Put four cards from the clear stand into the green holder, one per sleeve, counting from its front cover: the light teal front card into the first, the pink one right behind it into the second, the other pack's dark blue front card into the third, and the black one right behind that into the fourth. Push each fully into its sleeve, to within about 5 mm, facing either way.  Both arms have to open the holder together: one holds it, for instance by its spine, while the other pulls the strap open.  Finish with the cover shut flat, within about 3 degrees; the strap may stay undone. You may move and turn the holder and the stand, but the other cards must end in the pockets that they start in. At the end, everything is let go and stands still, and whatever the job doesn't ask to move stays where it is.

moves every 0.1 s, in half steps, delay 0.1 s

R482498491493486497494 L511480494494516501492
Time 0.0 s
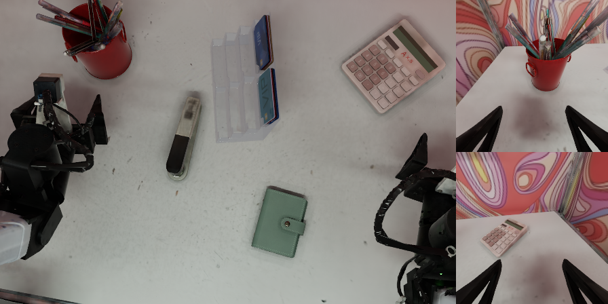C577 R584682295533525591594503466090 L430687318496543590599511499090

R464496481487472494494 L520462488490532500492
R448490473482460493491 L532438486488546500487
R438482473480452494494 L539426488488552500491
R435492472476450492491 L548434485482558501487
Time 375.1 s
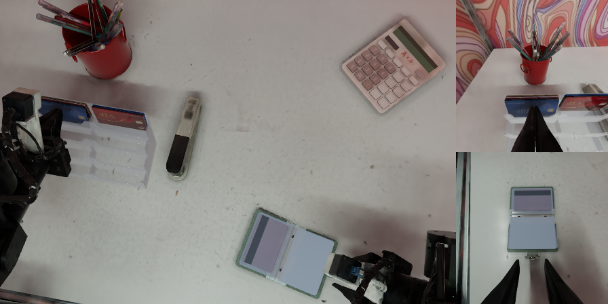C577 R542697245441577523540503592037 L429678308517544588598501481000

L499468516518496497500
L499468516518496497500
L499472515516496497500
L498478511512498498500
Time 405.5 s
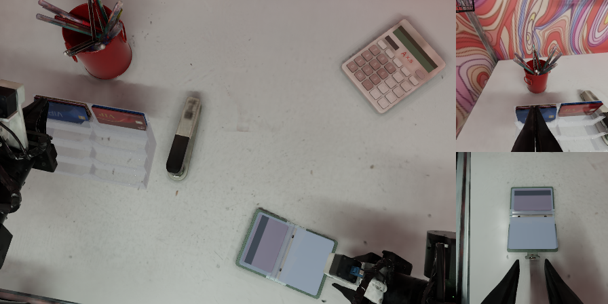C577 R542697245441577523540503592037 L427667309520540590596509475000

L508518476473542538500
L509518474473544538500
L511520473471544538500
L511524473468544537500
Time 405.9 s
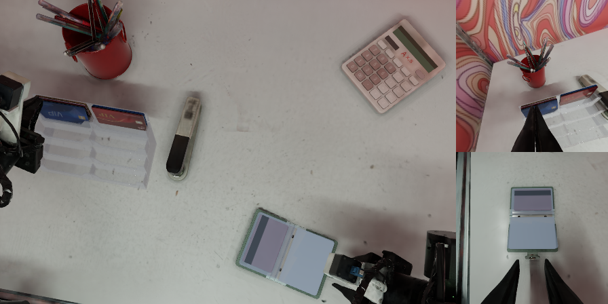C577 R542697245441577523540503592037 L426664308527551582588523457000

L509528472468544537500
L506528470468544537500
L506528470468544537500
L506526470468544537500
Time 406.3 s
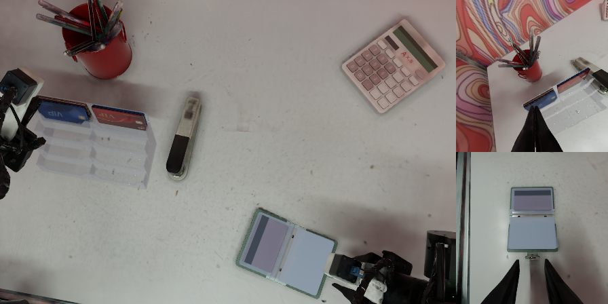C577 R542697245441577523540503592037 L427663307530563572575531442000

L505530471468544535514
L505532473468544535506
L505536475468544535500
L504538477468542537500
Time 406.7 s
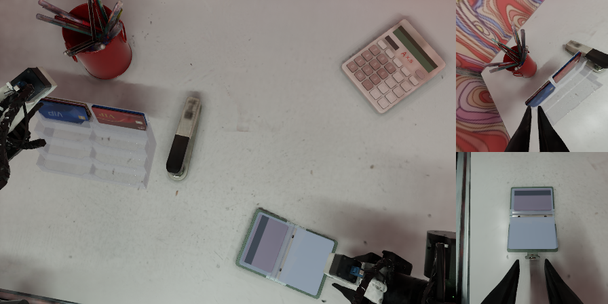C577 R542697245441577523540503592037 L426662306531576557554535424002

L502538477469542539505
L502538479469542539505
L500538480469540541506
L498540480469540541500
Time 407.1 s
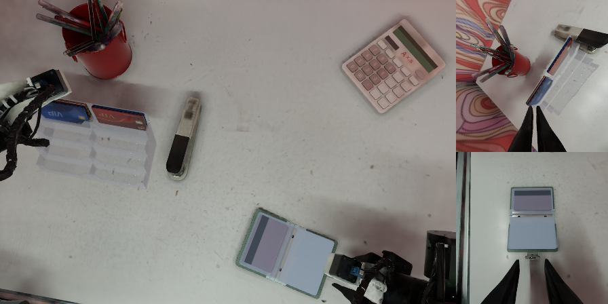C577 R542697245441577523540503592037 L427663307528585545535535413005

L496540478467540541500
L494540479467540541500
L493538477467538541500
L493538475465538541500
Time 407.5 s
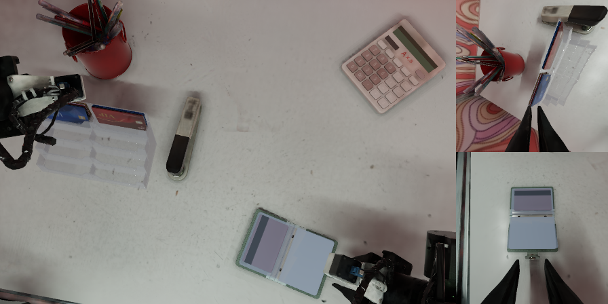C577 R542697245441577523540503592037 L427665309519592533511532406007

L491536473465538541506
L489536474466540543506
L488534470470528532500
L488530468476518523500
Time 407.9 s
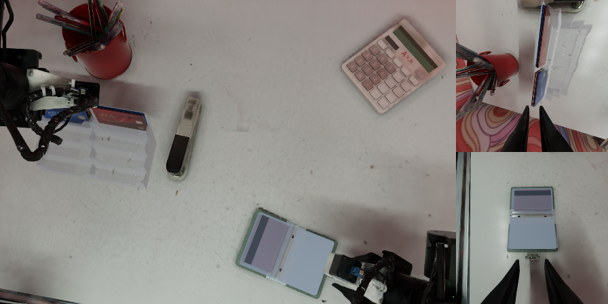C577 R542697245441577523540503592037 L428667310507597522487522403013

L486526468478510514500
L490522471482506512500
L493522475483504509500
L493522477483504507500
